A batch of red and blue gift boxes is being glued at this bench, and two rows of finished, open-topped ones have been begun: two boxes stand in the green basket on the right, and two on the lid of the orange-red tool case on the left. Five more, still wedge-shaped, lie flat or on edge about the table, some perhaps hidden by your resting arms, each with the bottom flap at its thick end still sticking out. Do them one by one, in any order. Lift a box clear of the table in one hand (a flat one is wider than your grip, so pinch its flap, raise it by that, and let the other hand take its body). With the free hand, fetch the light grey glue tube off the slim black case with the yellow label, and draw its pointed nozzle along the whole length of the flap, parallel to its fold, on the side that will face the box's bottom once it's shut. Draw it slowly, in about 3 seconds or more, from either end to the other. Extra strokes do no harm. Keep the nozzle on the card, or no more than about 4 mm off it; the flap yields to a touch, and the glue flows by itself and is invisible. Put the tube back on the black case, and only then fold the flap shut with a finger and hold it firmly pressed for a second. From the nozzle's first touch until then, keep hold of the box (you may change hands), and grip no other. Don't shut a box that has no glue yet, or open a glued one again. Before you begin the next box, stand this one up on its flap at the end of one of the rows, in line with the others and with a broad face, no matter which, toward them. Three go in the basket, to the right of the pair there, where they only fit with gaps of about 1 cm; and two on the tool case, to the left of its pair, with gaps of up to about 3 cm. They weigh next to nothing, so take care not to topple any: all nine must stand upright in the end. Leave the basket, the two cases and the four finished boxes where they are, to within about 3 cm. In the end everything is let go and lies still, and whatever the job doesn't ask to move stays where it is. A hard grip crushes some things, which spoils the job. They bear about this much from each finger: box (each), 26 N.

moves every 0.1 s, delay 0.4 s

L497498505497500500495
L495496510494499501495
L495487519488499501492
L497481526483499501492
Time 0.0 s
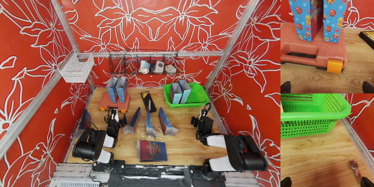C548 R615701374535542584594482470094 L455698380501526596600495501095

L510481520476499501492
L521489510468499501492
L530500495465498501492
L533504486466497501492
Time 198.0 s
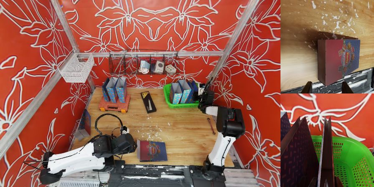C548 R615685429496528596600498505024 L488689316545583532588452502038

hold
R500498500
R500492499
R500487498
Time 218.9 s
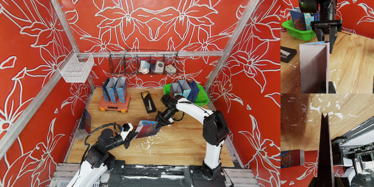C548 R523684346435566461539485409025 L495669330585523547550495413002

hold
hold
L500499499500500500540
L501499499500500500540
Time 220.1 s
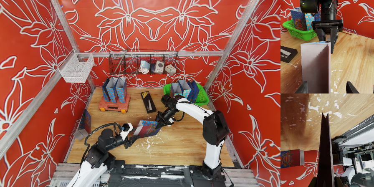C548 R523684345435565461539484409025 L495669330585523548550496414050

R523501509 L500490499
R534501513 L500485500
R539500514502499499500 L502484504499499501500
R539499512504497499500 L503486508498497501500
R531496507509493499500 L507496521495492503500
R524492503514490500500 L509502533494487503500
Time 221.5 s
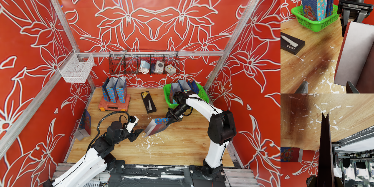C548 R541681351436569466546500411025 L499673342574539555563490423050

R506497507520489498500 L511496545498481499500
R505497508520489498500 L511495542499482499500
R505497510521489499500 L511496544498482499500
R505497511522488498500 L511499544497481500500
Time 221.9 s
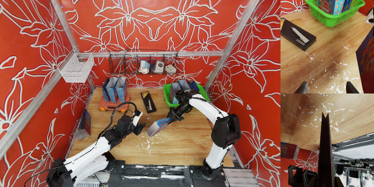C548 R543677350438573472553513417025 L503679354561549563575489435050

R504497511521489498500 L510500542497482500500
R505497514521488498500 L510503542496481501500
R505497515522488498500 L509506542496481502500
R505497516521488498500 L508507540495482502500
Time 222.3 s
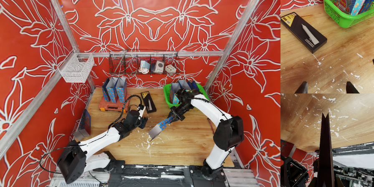C548 R544676351440577478562527426025 L507682367546556569586489451050

R506495519522488498500 L507512538494482503500
R507494521523488498500 L505515538492481504500
R507493523523489498500 L504515536492482505500
R508490526524488498500 L503517536491481506500
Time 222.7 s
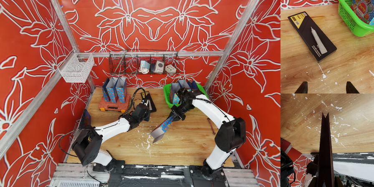C548 R545675353442580483568536436025 L511684379534560572593490464050

R510488530524488498500 L501519535490481507500
R510487531524489498500 L499520534491481507500
R512487535525487498500 L497523534490481507500
R514489538526486497500 L494525534489480508500
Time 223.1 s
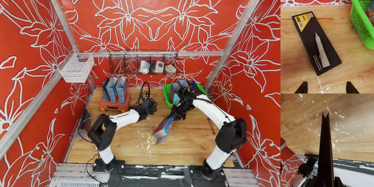C548 R547676355445582487575543450025 L517688391522566572597490479050

R512490534522488497500 L491520525491483507500
R515492539522487496500 L487518515492486507500
R517493543522485496500 L484516506493489507500
R515495537518488496500 L486512505495492506500
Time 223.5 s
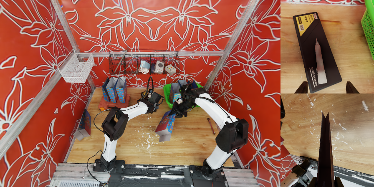C548 R550672361446584497580551469025 L523692405507572569600493497050

R516495534517489495500 L487511504496494505500
R514494530515490495500 L486511501497495505500
R513493531515490496500 L487509502498496504500
R513495529513491496500 L489508503498496504500
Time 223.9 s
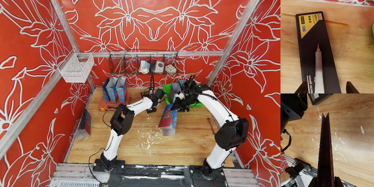C548 R554669370446584505583554486025 L523694409500575566600495505050

R511498523510494496500 L489508503498496504500
R509498520508495496500 L491507503499497503500
R507498518508495497500 L493505501499498502500
R508498519507496497500 L497502500
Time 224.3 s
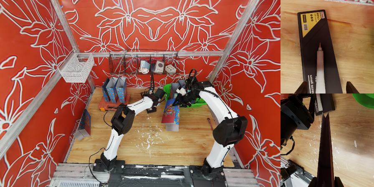C548 R558666377446584511584554500025 L522695409498576565600497507050

R509499519507497497500
R508499519507497497500
R507499518507497497500
R505499516506497498500
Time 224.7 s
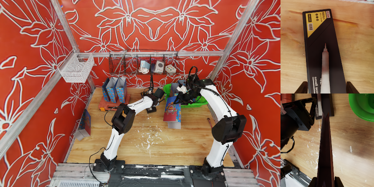C548 R560665380447584513585553508025 L520697410494577564599500510050

R505500515505498498500
R504501514504499498500
R503501513504499498500
R503501512504500498500
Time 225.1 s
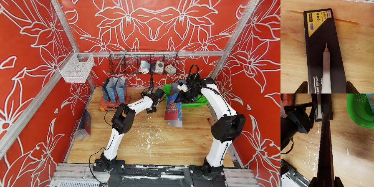C548 R562664382447584514585552512025 L520697410493577564599500511050

R502501512504500498500
R502501512503500498500
R503502512503500498500
R502502510503500498500
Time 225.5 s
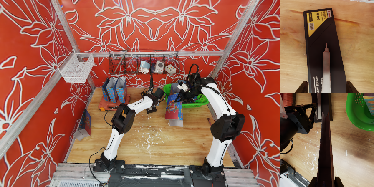C548 R562664383447584514585551514025 L520697410493577563599500511050

R503502506
R502500505
R501500504
R500499503
